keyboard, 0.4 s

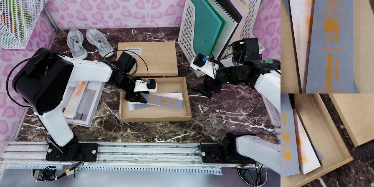R 197 551 366, -59 71 38, 41 -14 90, 89. L -6 676 359, 64 76 -11, -19 2 -98, 45. Camera 713, -4 87 49, 100 4 0

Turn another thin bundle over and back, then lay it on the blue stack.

L> a20 r62 w1 i3 q4 l3 x4
